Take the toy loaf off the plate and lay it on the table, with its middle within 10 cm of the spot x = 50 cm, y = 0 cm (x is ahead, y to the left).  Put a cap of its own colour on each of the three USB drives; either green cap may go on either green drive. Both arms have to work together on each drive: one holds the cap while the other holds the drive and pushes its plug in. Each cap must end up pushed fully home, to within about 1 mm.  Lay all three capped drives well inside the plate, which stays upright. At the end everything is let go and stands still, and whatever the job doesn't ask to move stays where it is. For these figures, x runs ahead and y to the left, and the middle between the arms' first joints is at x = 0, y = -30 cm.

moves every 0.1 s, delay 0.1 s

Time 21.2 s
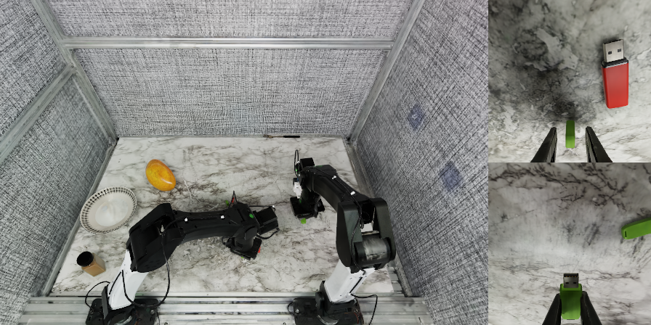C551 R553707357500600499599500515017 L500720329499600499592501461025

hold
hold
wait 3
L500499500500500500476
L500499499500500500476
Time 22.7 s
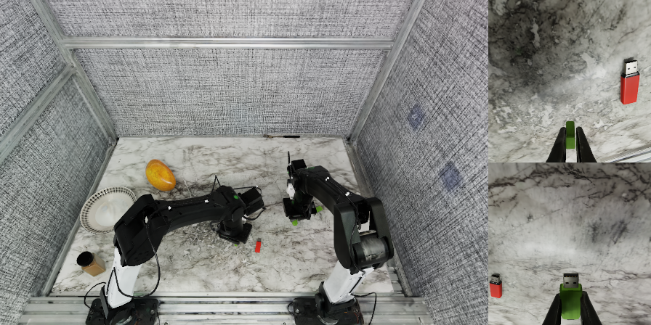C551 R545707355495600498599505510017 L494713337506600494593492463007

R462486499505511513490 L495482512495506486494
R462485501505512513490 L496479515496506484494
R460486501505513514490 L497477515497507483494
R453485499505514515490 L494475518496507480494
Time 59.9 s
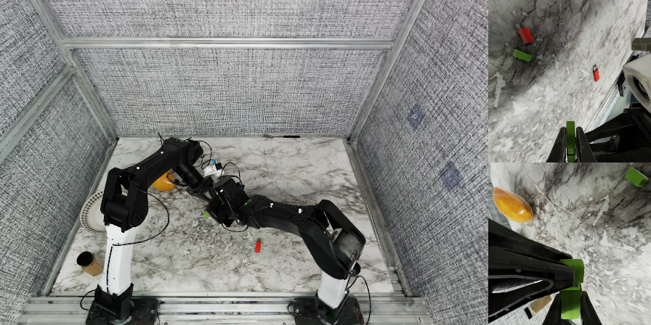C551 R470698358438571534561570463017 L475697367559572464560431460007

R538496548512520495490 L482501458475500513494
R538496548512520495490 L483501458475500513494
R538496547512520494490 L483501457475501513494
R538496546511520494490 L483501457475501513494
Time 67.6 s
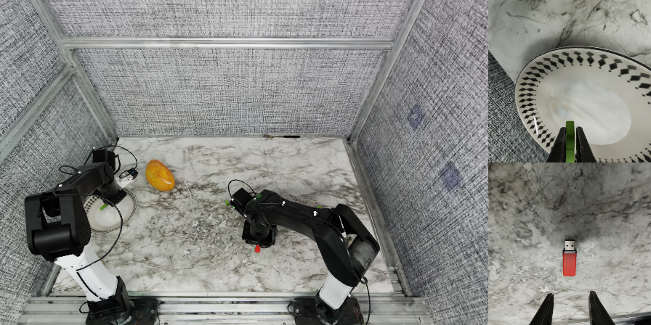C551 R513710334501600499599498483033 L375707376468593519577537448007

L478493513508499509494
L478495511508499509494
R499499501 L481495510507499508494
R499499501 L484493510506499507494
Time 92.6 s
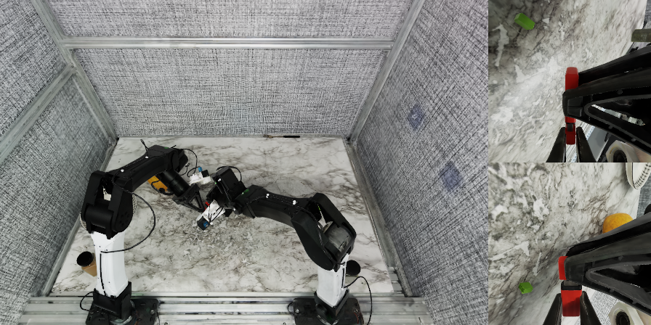C551 R469697368443573539438431538017 L464697359561570463561429465007

R477504461491486504490 L511495525514500492494
R475504458491485505490 L513494527516500491494
R474504455490484505490 L513493530517499491494
R473504453490483505490 L514493531518499490494
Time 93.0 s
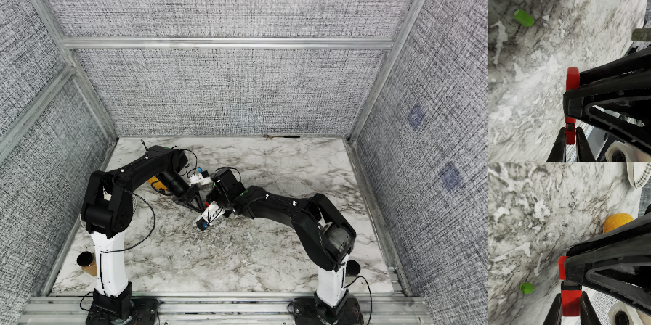C551 R469697367444573539438432538017 L464698358561570463561429466007

R473503453490483505490 L514492532519499490494
R472503451489482506490 L515491535520499489494
R471502450489481506490 L516490537521499489494
R469502448489481507490 L517489539522499488495
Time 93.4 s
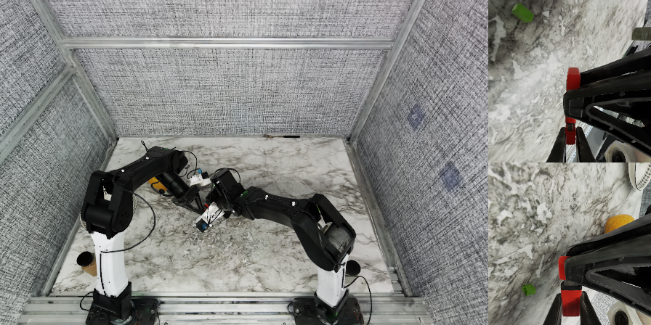C551 R469698366444573539438432539017 L464698357561570462561428467007

R469502447488481507490 L517489540523499488495
R469502448489480507490 L517489540523499488495
R469502448489480506490 L517488540523499488495
R469501448489480506490 L517488540523499488495
R469501448489480506490 L517488540523499488495
R470501448489480506490 L517488540523499488495
R470501448489480506490 L517488540523499488495
R470501448489480506490 L517488540523499488495
R470501449489480506490 L517488540523499488495
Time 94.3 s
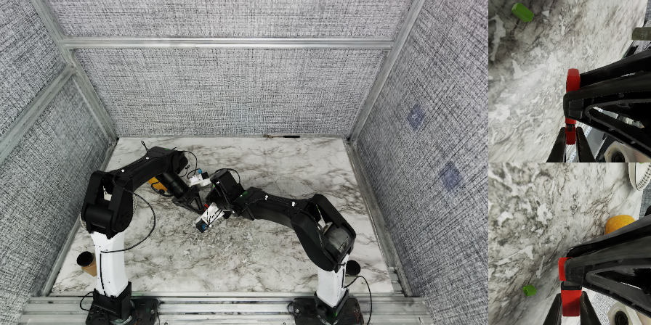C551 R469698366444573539438432539017 L464698357561569462561428467007

R470501449489480506490 L517488540523499488495
R470501450489481506490 L517488540523499488495
R471501450489481507490 L517488540523499488495
R471501450489481507490 L517488540523499488495
R471502450489481507490 L517488540523499488495
R471502450489481508490 L517488540523499488495
R471502450489481508490 L517488540523499488495
R471502449489481508490 L517488540523499488495
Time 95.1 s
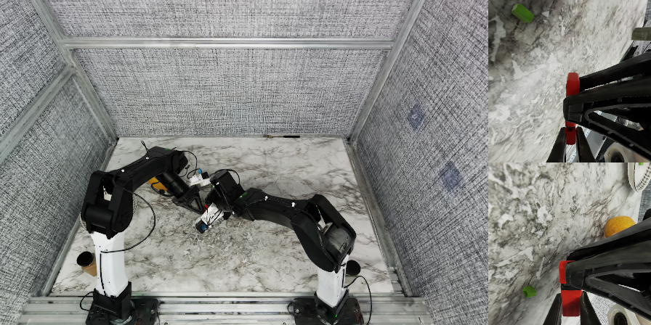C551 R469698366444573539438432538017 L464698357561569462561428467007

R471502449489481508490 L517488539522499488495
R471502449489481509490 L517488539522499488495
R471502450489480508490 L516488539522499488495
R471502450489480507490 L516488539522499488495
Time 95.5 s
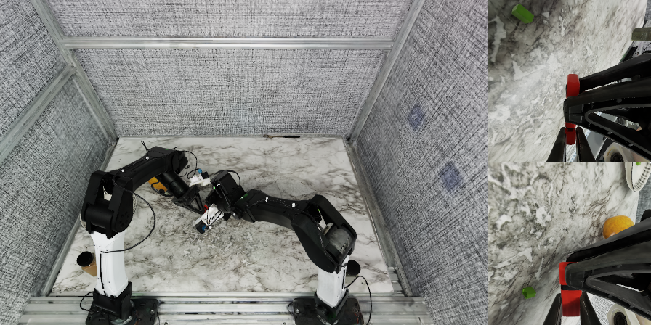C551 R469698365443572540439430538017 L464698357561569462561428467007

R471502450489480507490 L516488539522499488495
R472502450489480507490 L516488539522499488495
R472502450489480507490 L516488539522499488495
R472502450489480507490 L516488539522499489495
R472502450488480507490 L516488539522499489495
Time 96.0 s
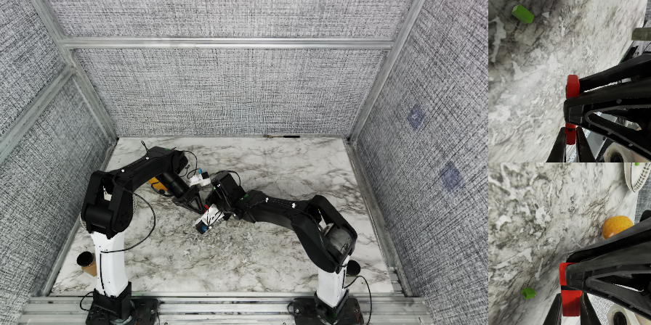C551 R469698365442571540439430538017 L464698357561569462561428467007

R472502450488480507490 L516488539522499488495
R472502450488480507490 L516488539522499488495
R472502450488480507490 L516488539522499489495
R471503450488480507490 L516488539522499489495
R471503450488479507490 L516488539522499488495
R470503450487479507490 L516488539522499489495
R470503450487479507490 L516488539522499489495
R470503450487478507490 L516488539522499488495
R469503450486478506490 L516488539522499488495
R469503450487478506490 L516488539522499489495
R469503450487478507490 L516488539522499489495
R469503450487478507490 L516488539522499489495
R469503450487478507490 L516488539522499489495
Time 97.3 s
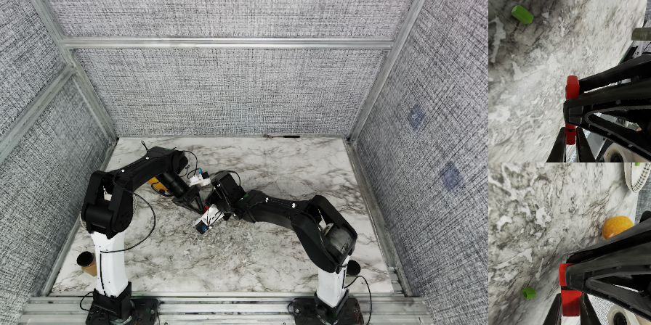C551 R469698365442572539439430538017 L464698357561569462561428466007

R469503450487478507490 L516488539522499489495
R469503450487478507490 L516488539522499489495
R469503450487479507490 L516488539522499489495
R469503450487479507490 L516488539522499489495
R469503451487479507490 L516488539522499489495
R470503451487479507490 L516488539522499489495
R469503451487478507490 L516488539522499489495
R469503450486478507490 L516488539522499489495
R469504450486478507490 L516488539522499489495
R469504450485477507490 L516488539522499488495
R468504450485477507490 L516488539522499488495
R468504451485477507490 L516488539522499489495
R468504451486477507490 L515488539522499489495
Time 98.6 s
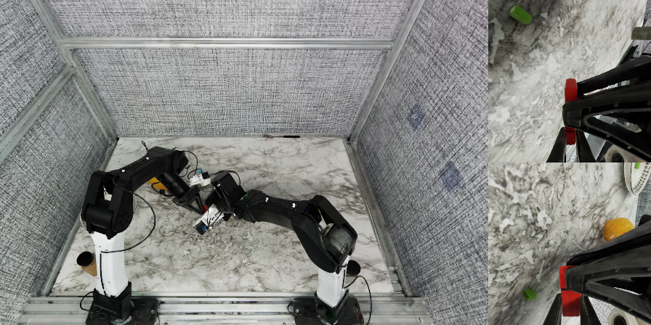C551 R468698365442572538439430538017 L464698357561569462560428466007

R468504452486478507490 L515488540522499489495
R469504453486478507490 L515488540522498489495
R469504453487478507490 L515488540522498489495
R469504453487478507490 L515488540522498489495
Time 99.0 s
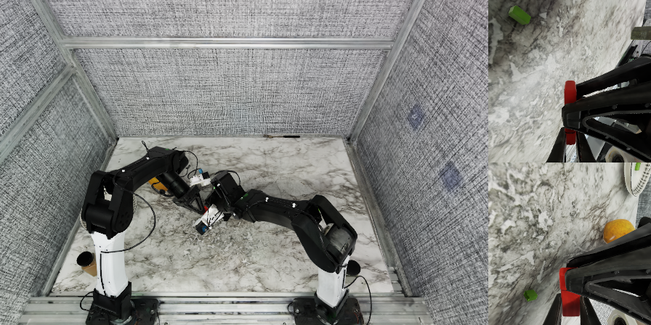C551 R468698364442572537439431539017 L465698357561569462560428466007

R469504453487478507490 L515488540522499489495
R469504453487478507490 L515489540522499489495
R469504453487478507490 L515488540522498489495
R469504453487478507490 L515488540522498489495
R469504453487478507490 L514488540522498489495
R475503467489482506490 L511491533518499492495
R482502481492486505490 L508493526514499494495
R484502486493487505490 L507494523512499495495
R490501496497492504490 L503496515507499499495
R495501507500497502490 L498498506503500502495
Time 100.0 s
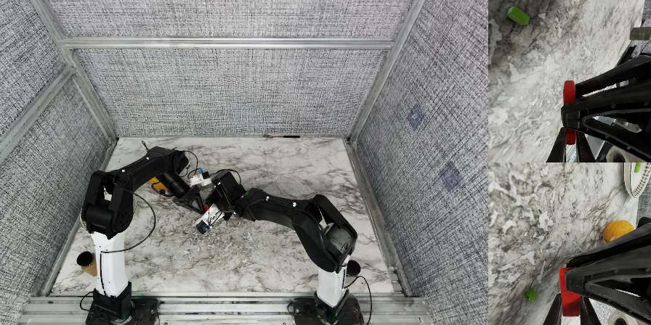C551 R468698364441573536439431539017 L465698357562569462560427466007

R494501506501497502490 L498498506503500502495
R494501505501497502490 L498498508504500502495
R499494501501497502518 L498498508504500501495
R506488497501497502518 L499498508504500501495
R513486496497501502515 L499498508504500501495
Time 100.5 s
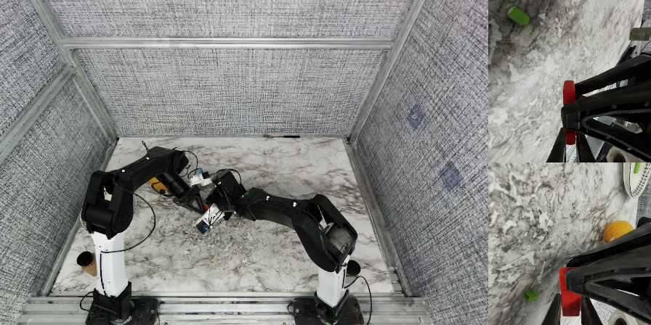C551 R468698364440572535439431538025 L465698357562569462560427466007

R522488495494505502500 L499498507504500501495
R526498497489511501500 L484498507506500506495
R528509497484516501500 L469499506508500510495
R520514497486513500500 L470498504507500510495
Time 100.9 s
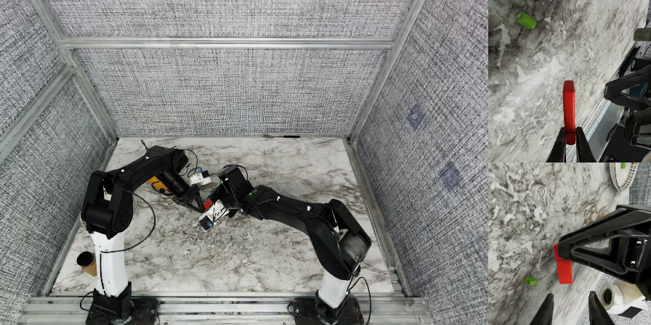C551 R473691364439570537443429542033 L464698359560571464561429464007

R519514498486514500500 L465495501509501511495
R519512500487515501500 L462492497510503513495
R520510502488515501500 L459492495510503514495
R522510503488516501500 L453493495510503515495
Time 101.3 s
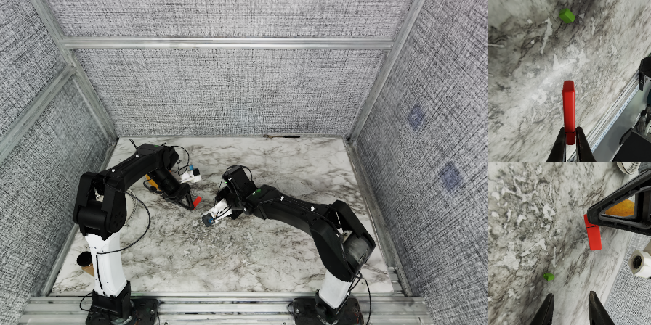C551 R478693363444574536452435559033 L452699362551581471570441460007

R522510503487517501500 L451496493510503516495
R521511501487517501500 L453497492509503516495
R521511501487517501500 L453497494509503517495
R522511500487518501500 L453496497511503517495
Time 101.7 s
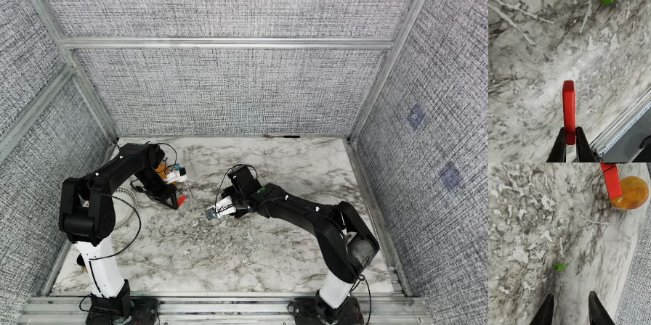C551 R483693364448577537464441572033 L438699362538590479578456455007

R521511501488517501500 L455497498511504516495
R522510501488518501500 L453497498511504517494
R522511501488518501500 L452497500512504517495
R521510501489517501500 L454497500511504517495
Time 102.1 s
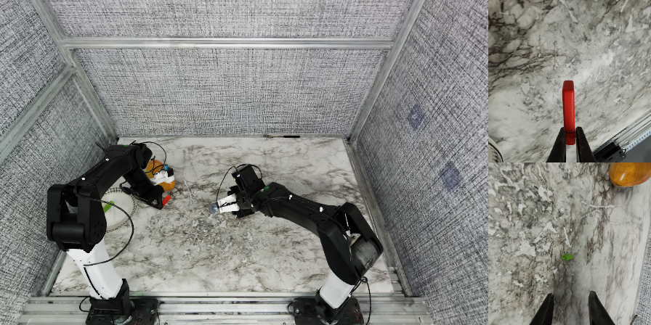C551 R488694365452579537478448582033 L424699362524596487583473451007

R522511501488518501500 L453496501512503517495
R522511501488518501500 L453496502512503518495
R521511501489517501500 L455496502512503517494
R522510500489518501500 L453498503512503517495
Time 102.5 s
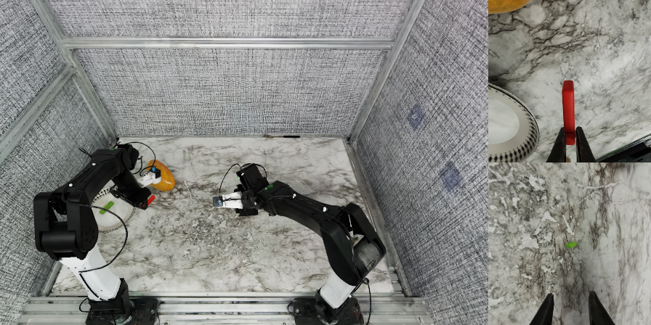C551 R493695366457582537493456589033 L410699363508600496586491449007

R522510500489518502500 L452499504512504518495
R521510500489518502500 L454499504512504517494
R521510500489518502500 L454500505513504518495
R521510499489518501500 L453501506513504519494
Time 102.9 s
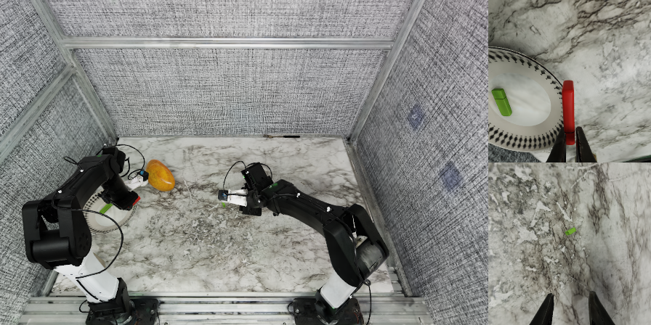C551 R499696366461584537510464593033 L396700363493600504585508448007

R520510499489517501500 L455502507513503518494
R521510499489518501500 L454503509514503519495
R522510500489519502500 L453504510515503519495
R521509500490518502500 L456502511514503519495
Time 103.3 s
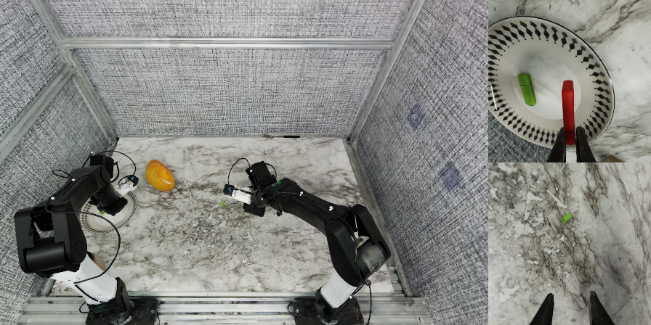C551 R503697366465586536524471593033 L385704362481598511583522449007

R523508500489520502500 L458500513514503518495
R525509500488523502500 L460499515515503518495
R527510500487525502500 L471496512512503514495
R528510501487526503500 L482492511510503510495
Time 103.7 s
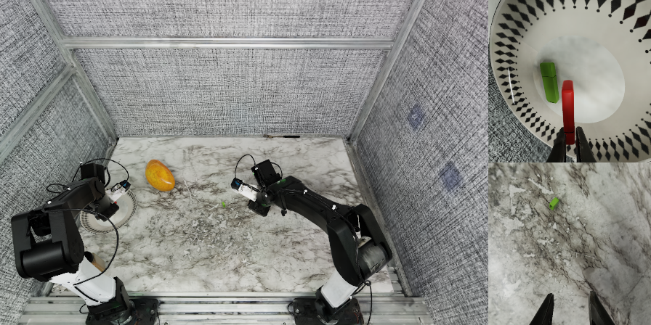C551 R510699367470589534545482587033 L371709362467592520577539450007

R527509501488527503500 L491487512508503507495
R527508501488527503500 L495488508507502505495
R526508500488527503500 L497490504505501504495
R526508501488527503500 L497491503505500504495
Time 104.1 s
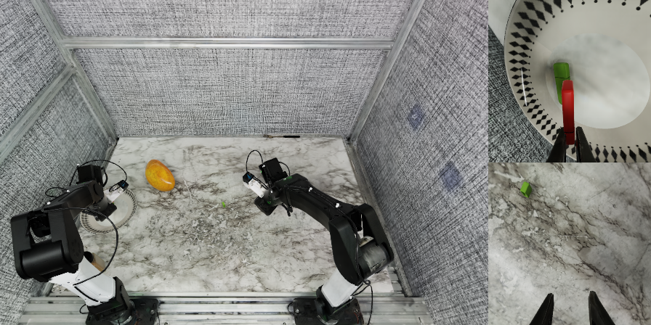C551 R517700368475591532565491576033 L369709364463590524575544450007

R526508502489527503500 L498493502504500503495
R526507502489527502500 L499496502
R526507503489528502500
R525508504489528502500
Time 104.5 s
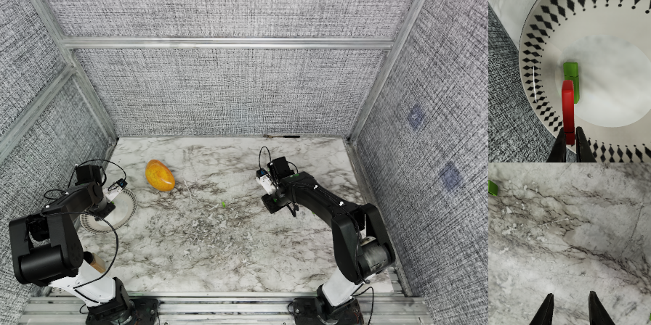C551 R525701368481594529585501553033 L368706365461587528573548452007

R525509504489528502500
R525511503489528502500
R526512502488528502500
R526512502488528501500
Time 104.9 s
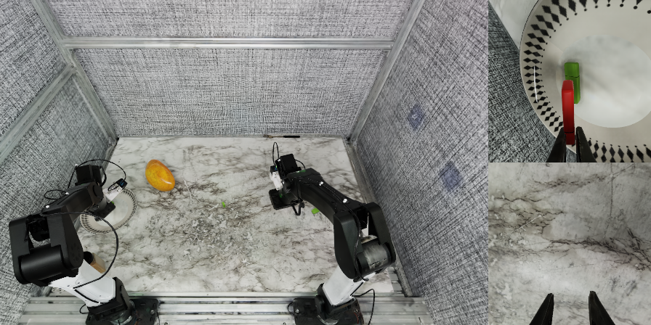C551 R532702369485595526596508528033 L368706365460587528573549452007

R526512503489528501500
R526512502489527501500
R526512501489528501500
R526512501489528501500
